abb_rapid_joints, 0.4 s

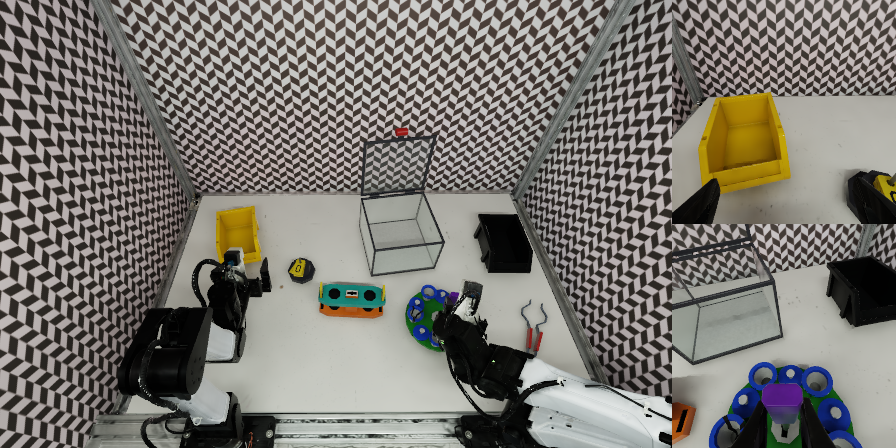R joints 51 53 19 -5 52 38, 249 -207 140, 91 -13 -39, -17 -98 -7, 21. L joints 0 90 13 69 2 0, 373 303 129, 99 -1 -16, -1 -100 1, 94. Camera -117 62 886, 63 1 -77, 0 -100 -1
T_ROB_R: MoveAbsJ [51.1,52.6,18.9,-5.5,51.7,37.9], vmax, fine, tool0;
T_ROB_R: g_MoveTo 21.2;
T_ROB_L: MoveAbsJ [0.2,90.1,12.7,69.4,1.6,-0.2], vmax, fine, tool0;
T_ROB_L: g_MoveTo 94.2;

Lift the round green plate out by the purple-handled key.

T_ROB_R: MoveAbsJ [32.1,35.0,11.6,0.0,15.6,6.9], vmax, fine, tool0;
T_ROB_R: g_MoveTo 4.6;
